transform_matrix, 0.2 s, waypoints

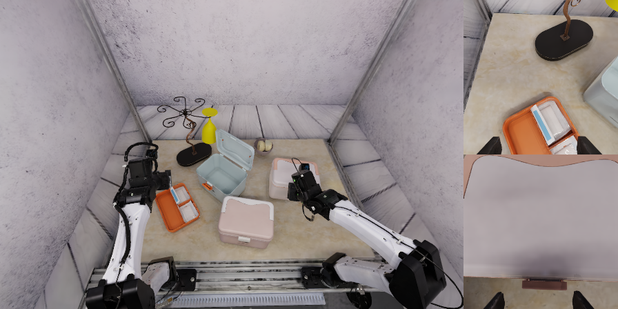R 309 -219 168, 68 -9 -73, -12 -99 1, 57. L 329 349 245, 75 5 -65, 7 -100 0, 59. Camera -121 75 900, 65 -2 -76, -2 -100 1
right matrix: 0.721 -0.124 0.682 0.309 -0.083 -0.992 -0.093 -0.219 0.688 0.010 -0.725 0.168; gripper: 0.057
left matrix: 0.653 0.069 0.754 0.329 0.047 -0.998 0.050 0.349 0.756 0.003 -0.655 0.245; gripper: 0.059

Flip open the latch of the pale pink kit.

right matrix: 0.882 -0.120 0.455 0.300 -0.099 -0.993 -0.071 -0.223 0.460 0.018 -0.888 0.165; gripper: 0.058
left matrix: 0.653 0.071 0.754 0.329 0.047 -0.998 0.052 0.349 0.756 0.002 -0.655 0.245; gripper: 0.060
